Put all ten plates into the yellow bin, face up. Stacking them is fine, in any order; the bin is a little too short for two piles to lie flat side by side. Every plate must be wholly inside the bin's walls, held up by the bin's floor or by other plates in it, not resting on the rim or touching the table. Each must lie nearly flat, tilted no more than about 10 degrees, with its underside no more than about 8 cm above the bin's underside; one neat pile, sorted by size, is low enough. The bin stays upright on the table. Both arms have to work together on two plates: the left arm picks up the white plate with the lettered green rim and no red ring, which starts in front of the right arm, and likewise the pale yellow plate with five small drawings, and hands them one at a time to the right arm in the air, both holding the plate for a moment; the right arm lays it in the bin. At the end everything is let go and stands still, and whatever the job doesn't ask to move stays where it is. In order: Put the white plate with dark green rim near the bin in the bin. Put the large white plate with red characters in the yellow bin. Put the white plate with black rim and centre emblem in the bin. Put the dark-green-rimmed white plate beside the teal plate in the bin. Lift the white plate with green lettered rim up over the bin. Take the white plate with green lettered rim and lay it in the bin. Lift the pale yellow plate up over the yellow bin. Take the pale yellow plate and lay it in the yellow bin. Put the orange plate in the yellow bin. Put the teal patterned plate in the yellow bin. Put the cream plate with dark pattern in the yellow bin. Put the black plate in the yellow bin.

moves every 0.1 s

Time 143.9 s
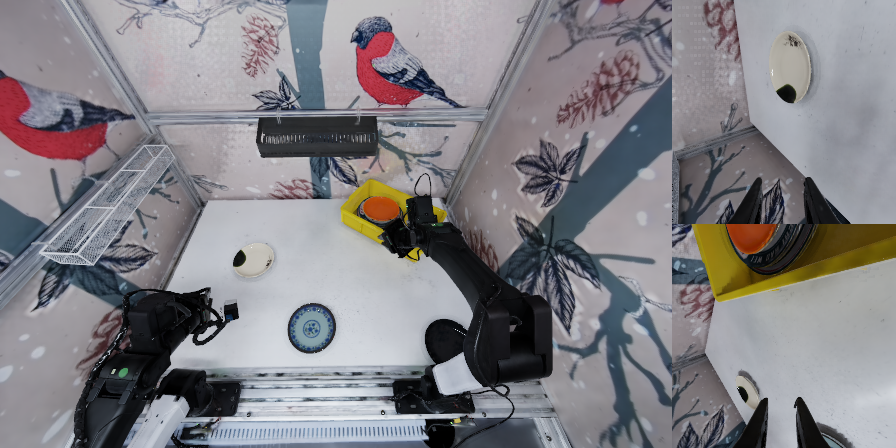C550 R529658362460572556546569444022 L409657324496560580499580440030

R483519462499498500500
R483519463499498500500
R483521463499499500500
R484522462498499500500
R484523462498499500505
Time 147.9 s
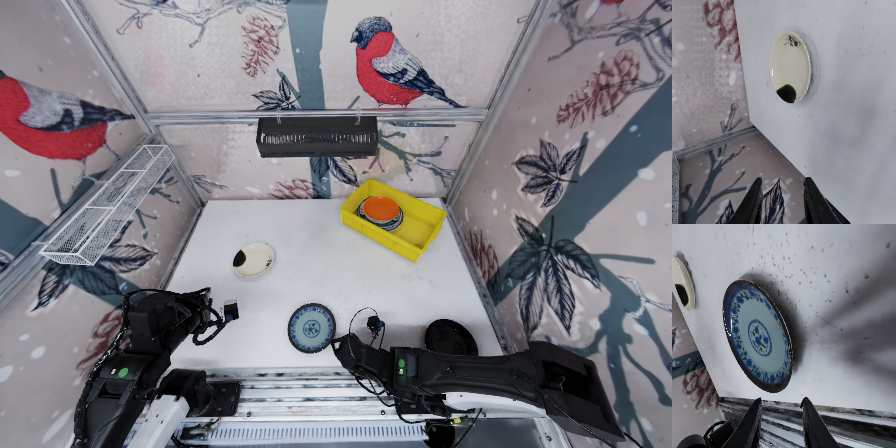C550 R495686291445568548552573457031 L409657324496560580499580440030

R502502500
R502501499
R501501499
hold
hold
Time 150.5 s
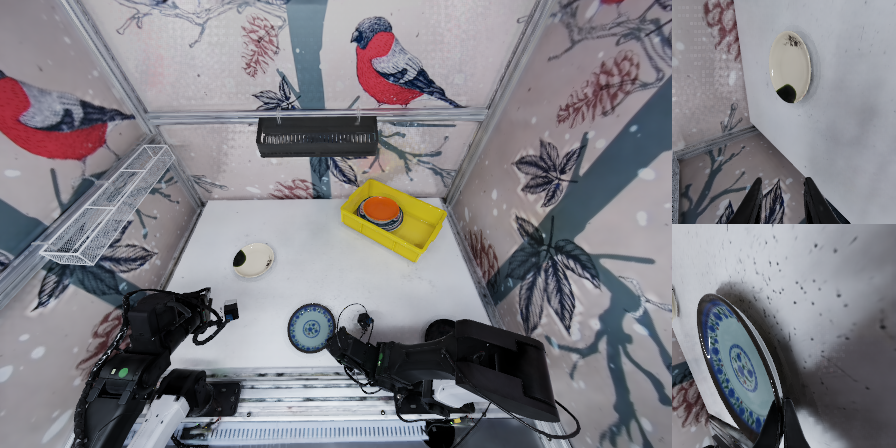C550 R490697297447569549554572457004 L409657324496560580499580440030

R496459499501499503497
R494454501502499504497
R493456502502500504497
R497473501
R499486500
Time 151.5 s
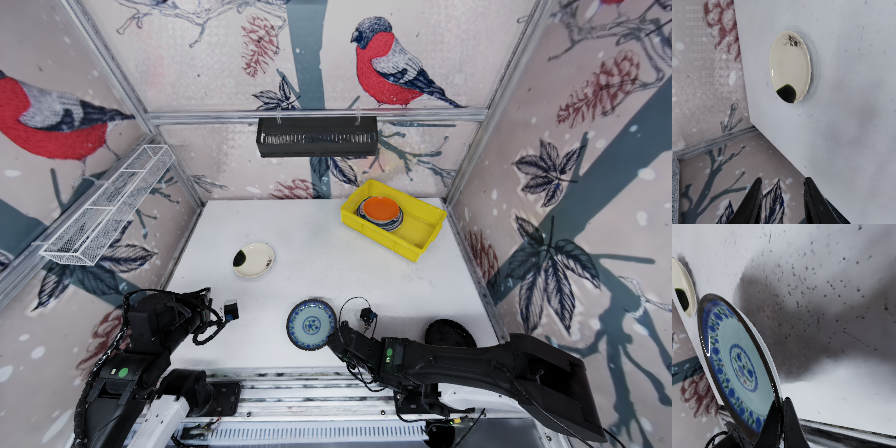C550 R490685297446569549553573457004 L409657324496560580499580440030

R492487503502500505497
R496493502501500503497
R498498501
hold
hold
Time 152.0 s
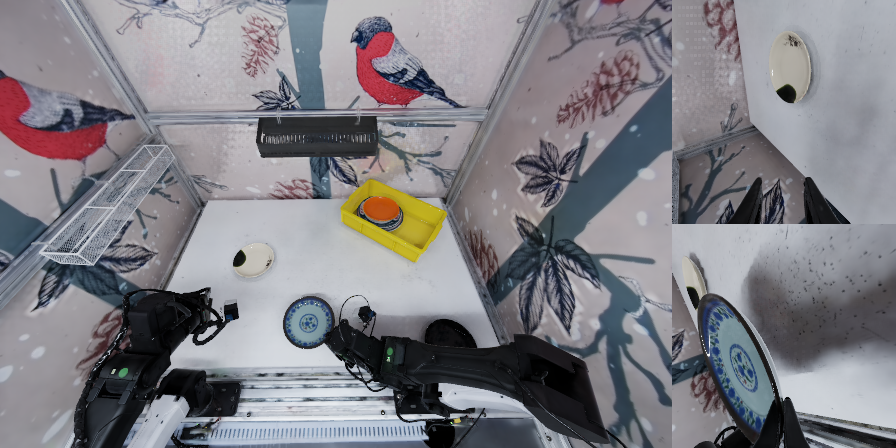C550 R488682297444566550551575458004 L409657324496560580499580440030

hold
hold
hold
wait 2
R501502500
R508498513
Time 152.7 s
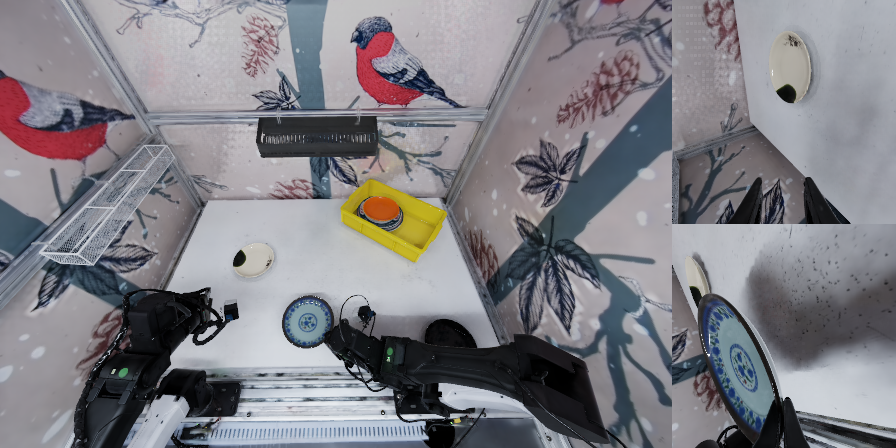C550 R488682298443566550551575458004 L409657324496560580499580440030

R515495526500501498497
R517494528
R517491527500499498497
R515491526499497499497
R517490529498497499497
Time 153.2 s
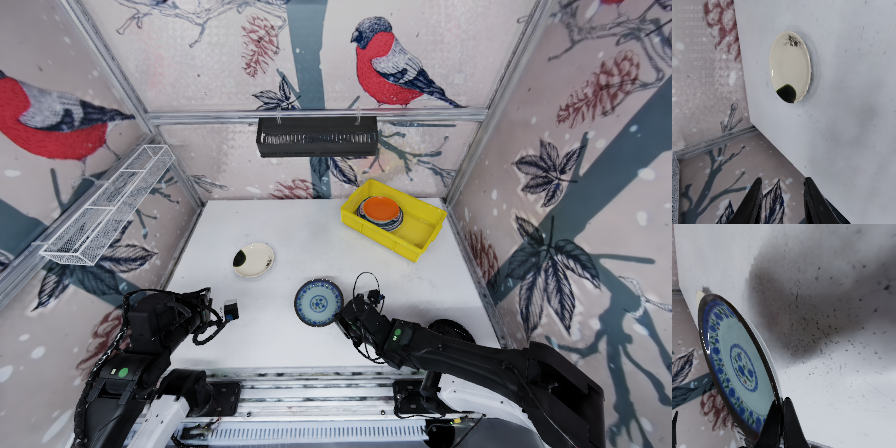C550 R496679312448566554548575455004 L409657324496560580499580440030

R518490531498498499497
R517491529498497499497
R516493528498497499497
R516495528498497499497
R516495528498497499497
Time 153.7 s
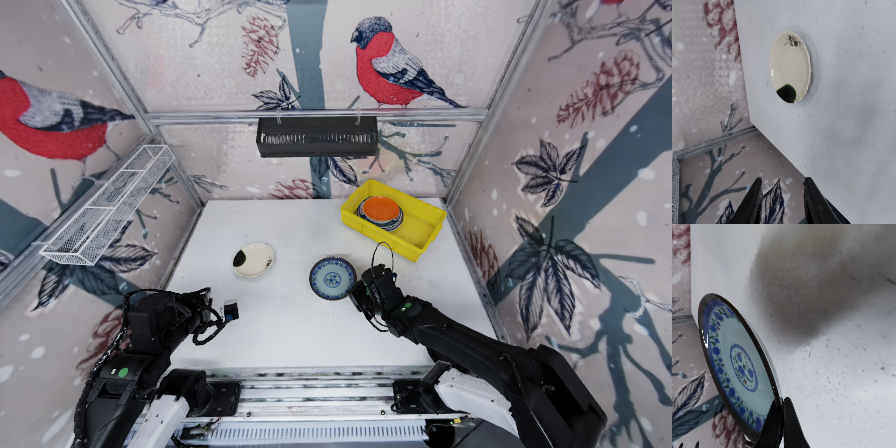C550 R505675329453566558546575453004 L409657324496560580499580440030

R515493529498497500497
R515492530498497500497
R515492530498498500497
R515493530498498500497
R515493529497498501497
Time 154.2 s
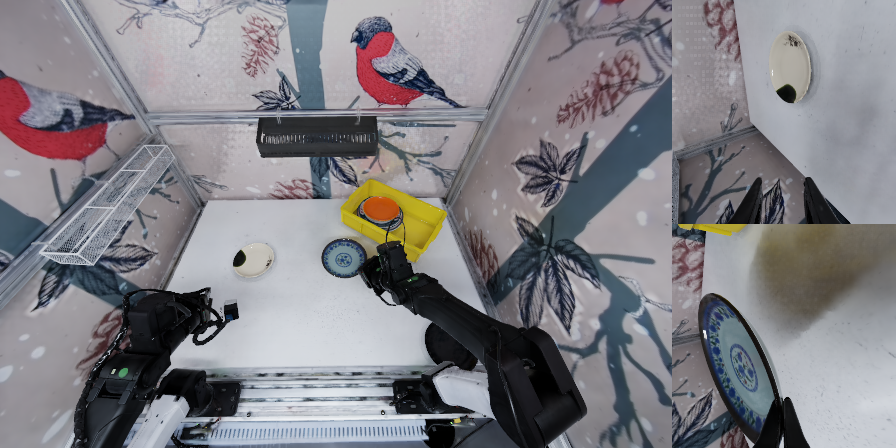C550 R513671345456566561545575451004 L409657324496560580499580440030

R515494530497498501497
R515493530497498501497
R515494530497499501497
R515494530497499502497
R515495530497499502497
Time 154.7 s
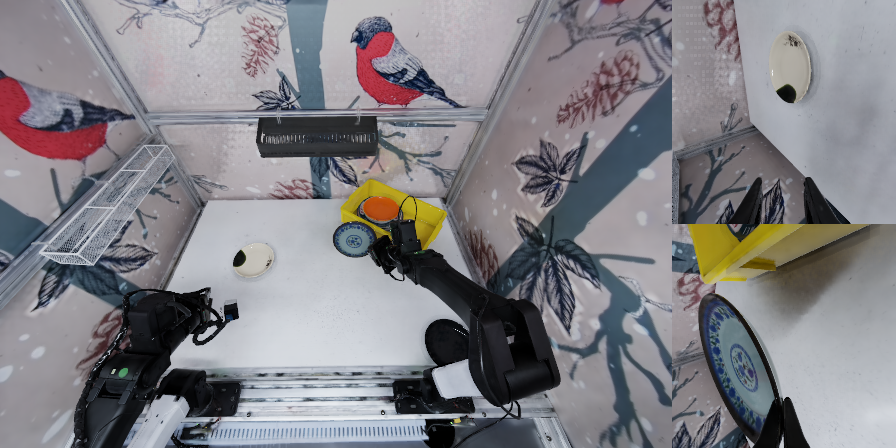C550 R522668361460566563543574449004 L409657324496560580499580440030

R515495530497499502497
R515496531497500502497
R515496530497500502497
R516498531497500502497
R516498531497500502497
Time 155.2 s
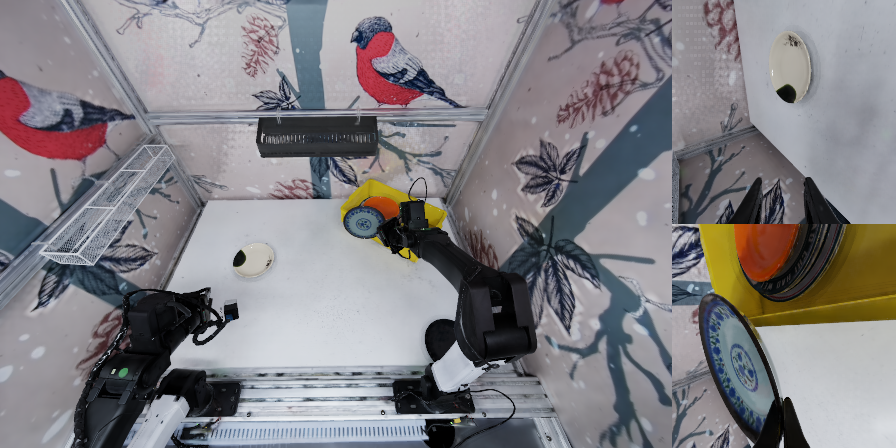C550 R530665377463566565541575447004 L409657324496560580499580440030

R516499531497500502497
R516501531496500503497
R516502531496500503497
R516503531496501503497
R516504531496500503497
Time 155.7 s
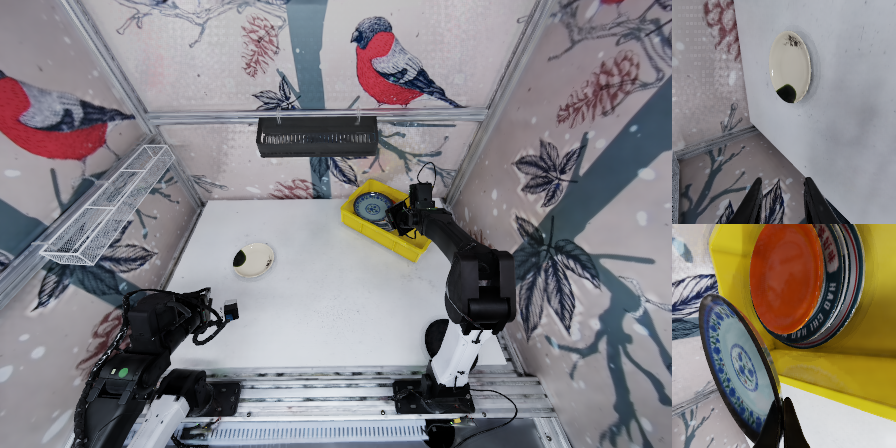C550 R538663392467566567539575446004 L409657324496560580499580440030

R516505531496500503497
R516506531496500503497
R515513529494499502497
R514519527493498501497
R510529520492497501497
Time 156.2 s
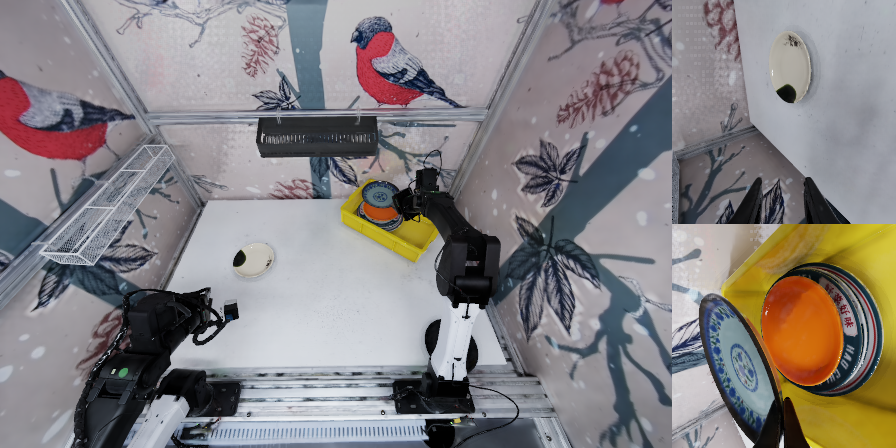C550 R547664410470566569538574445004 L409657324496560580499580440030

R507535511491497501497
R503535504491497502497
R500530500493497502497
R499524499495497502497
R498519498496498502497
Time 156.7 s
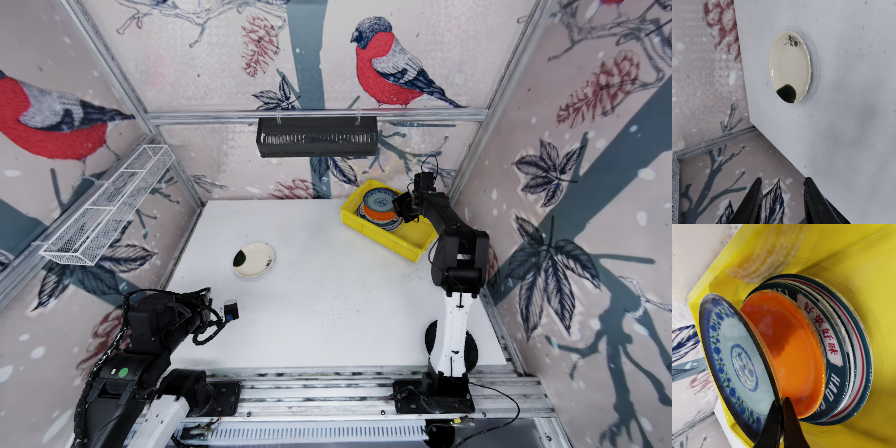C550 R549674413471571564540570440004 L409657324496560580499580440030

R498518499496498502497
R499518499497498502497
R499517499497498502497
R498516499498499503497
R499516499498499503497
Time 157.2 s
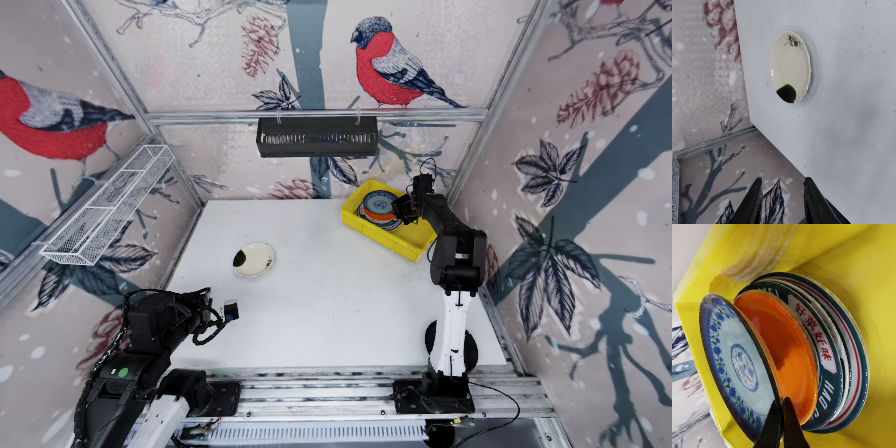C550 R549677413471572563540569440004 L409657324496560580499580440030

R499516498498499503497
R498518496497499503497
R498518495496499503497
R498517495496499503497
R498516495496499503497
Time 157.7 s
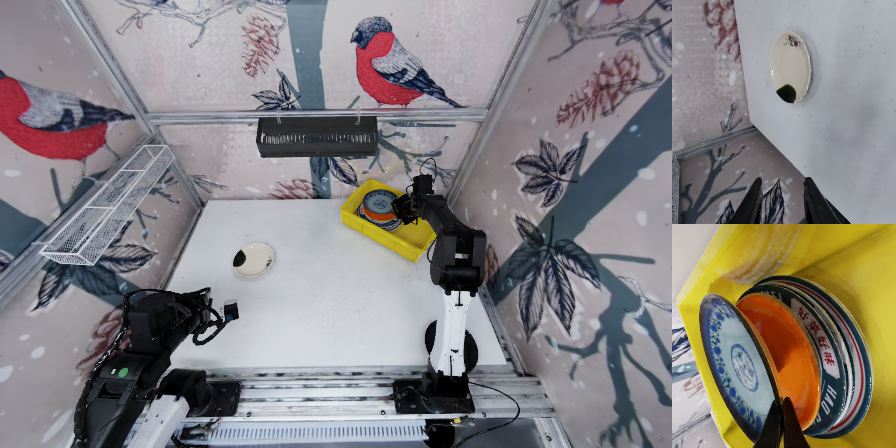C550 R549677414471571564540570441004 L409657324496560580499580440030

R498516495496499503497
R498515495496499503497
R498510496497499503497
R498504497
R498499498
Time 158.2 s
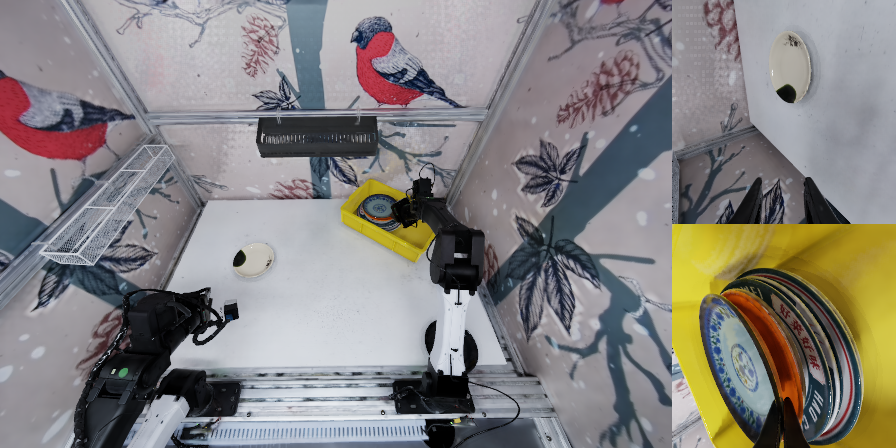C550 R549682412468573561539569439004 L409657324496560580499580440030

R498497499
R499496500
R500496501
R500496501
R500496501
R500496501
R500496501
R500496501
R500496501
R500497501
R500497501
R500497501
R500497500
R500497501
R500497501
R500497501
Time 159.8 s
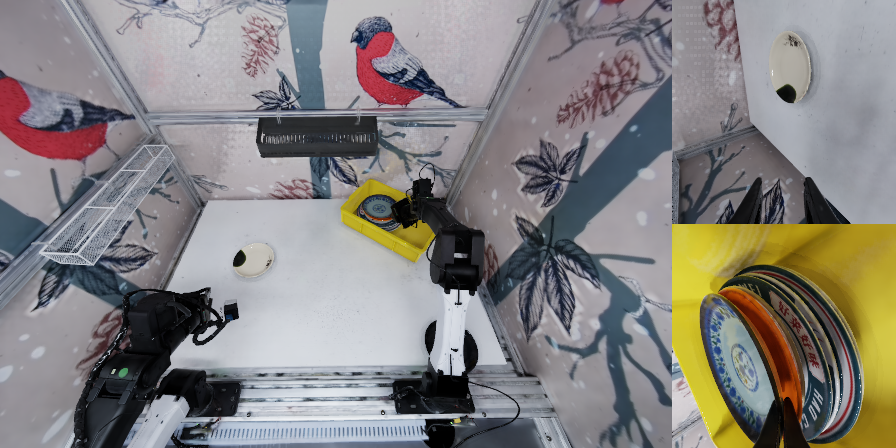C550 R549682412468573561539569438004 L409657324496560580499580440030

R500497500
R500498500
hold
R500499500500500499514
R500499500500500499513
R501499500500500499510
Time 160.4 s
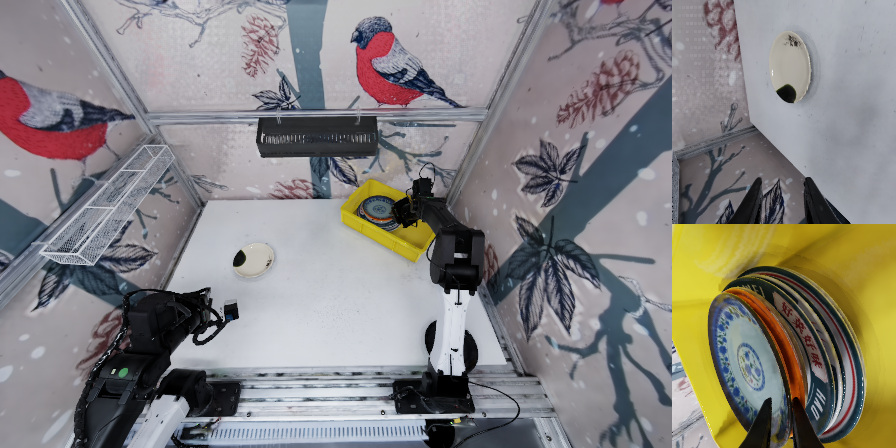C550 R549681412468572561539569439016 L409657324496560580499580440030

hold
hold
hold
R501500499497500498500
R501501499494500496500
R502500499495500496500
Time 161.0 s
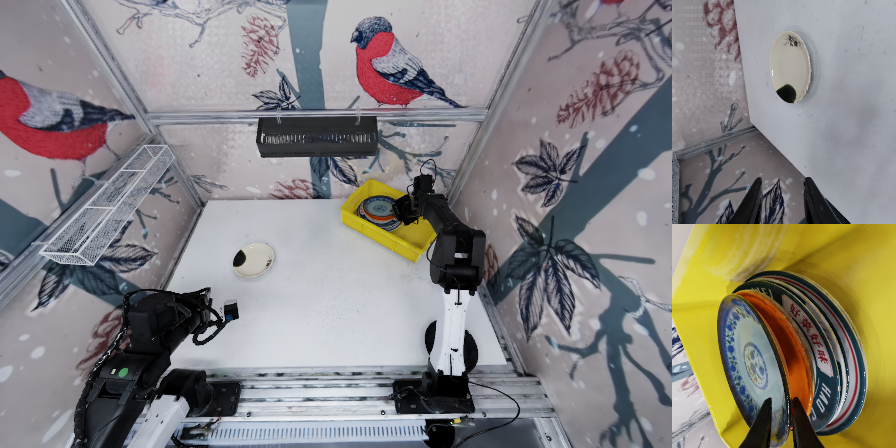C550 R549677413469572562539569439016 L409657324496560580499580440030

R503508495495500497500
R503519488493500498500
R503517486493500499500
R505512485494500499500
R506506484495499499500
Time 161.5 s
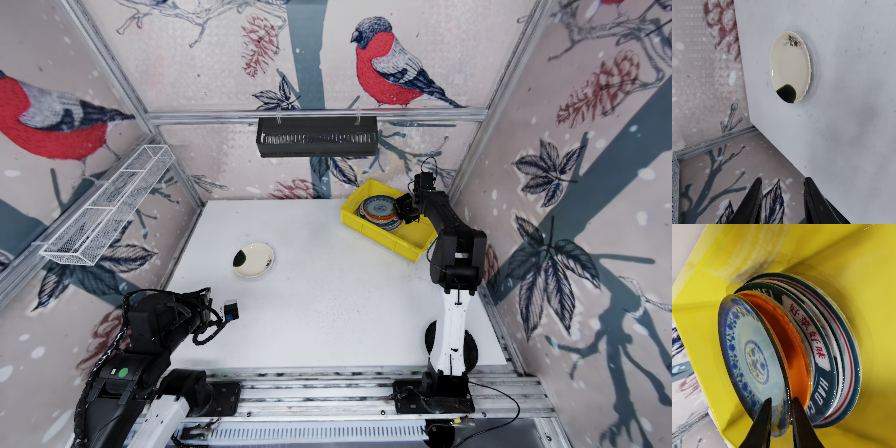C550 R550677412470575559540566436016 L409657324496560580499580440030

R503494483497499499500
R501483483
R487470480
R474464477
R465475473497500500500
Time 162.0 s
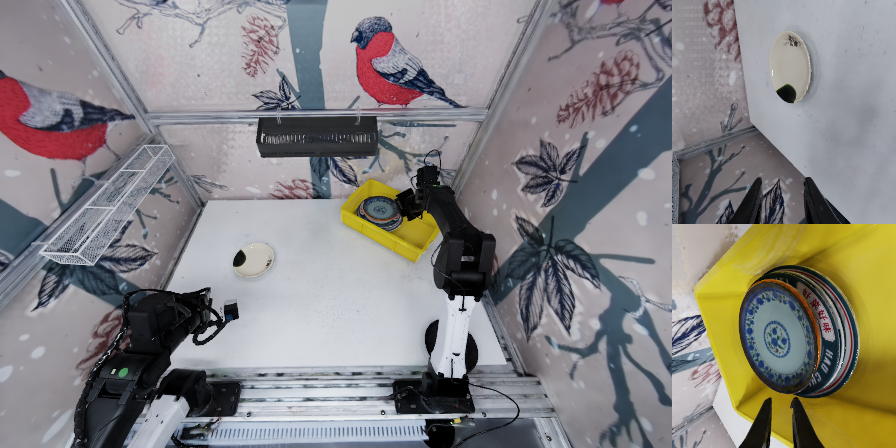C550 R547665407471574561541567439016 L409657324496560580499580440030

R456489471495500501500
R458502471494500501500
R462511474494501501500
R465513477496502500500
R465510479
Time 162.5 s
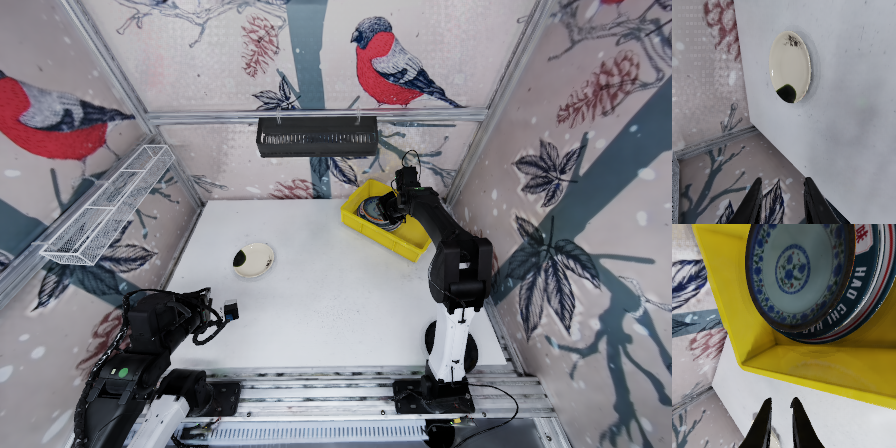C550 R529662397467576557543565438016 L409657324496560580499580440030

R463508481500501500500
R463506483
R464508483501501501500
R464510483501502501506
R464511482501502501506
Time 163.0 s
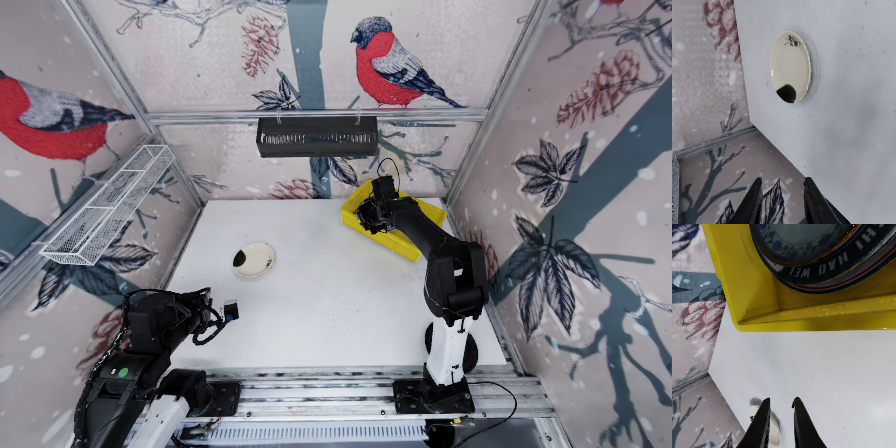C550 R514663389465575556544566440018 L409657324496560580499580440030

R464511483501502501500
R464511483502501501500
R465512483
R465513483501502501500
R465514483501502501500
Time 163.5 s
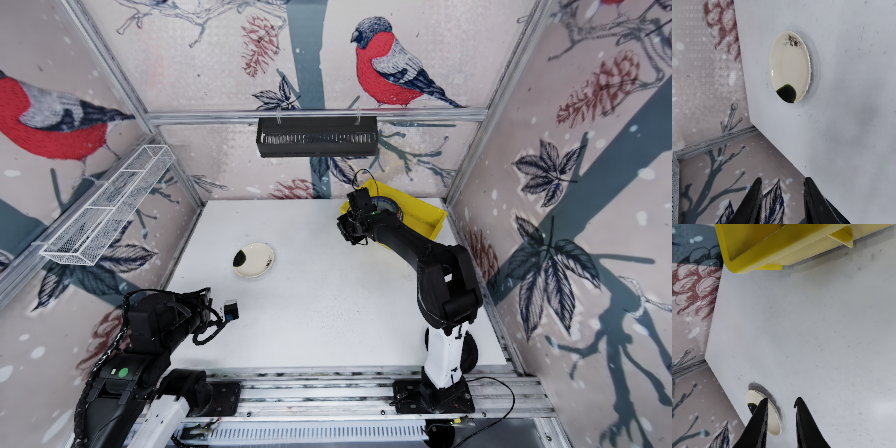C550 R497667381462574556545568442022 L409657324496560580499580440030

R465515483501502501500
R466516483501502501500
R466517483501502501505
R466518484501502501505
R467522483
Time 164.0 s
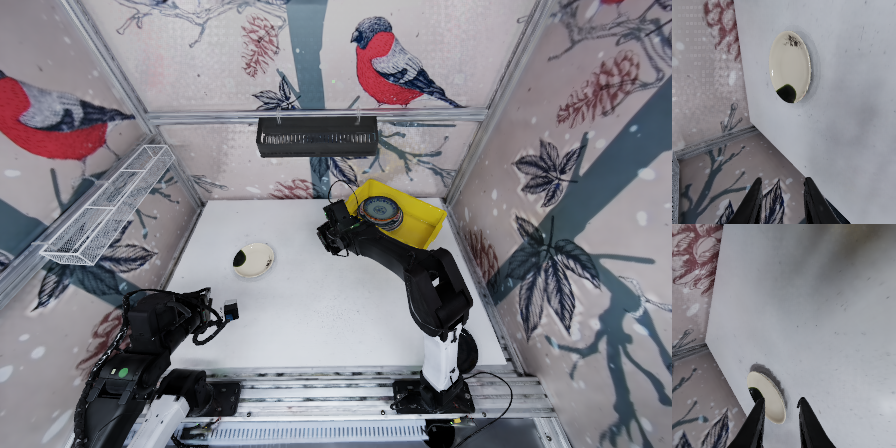C550 R481668373458571556545570445026 L409657324496560580499580440030

R466525483500502500500
R466530483
R467536483498502498500
R468540483498502497500
R467538484498502498500
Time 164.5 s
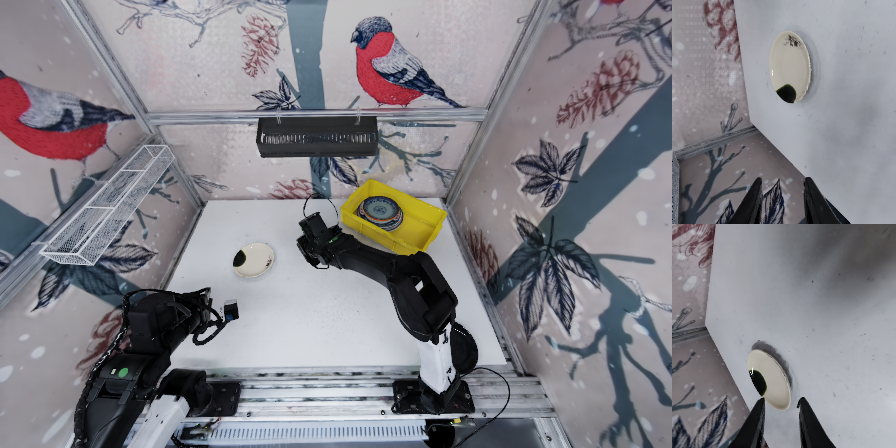C550 R464672364454569556545573448026 L409657324496560580499580440030

R467534484499502498500
R465531485499502499505
R463528486500502499505
R463527487
R465528487500503499500
